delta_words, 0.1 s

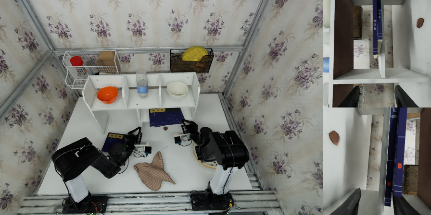R 124 765 537, -53 13 84, -7 -99 11, 46. L -126 742 468, 45 2 89, -1 100 -1, 50. Camera 876, 0 75 66, 100 1 0

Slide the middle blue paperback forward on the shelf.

R left 12 down 1 near 5 ccw 2 L open 1
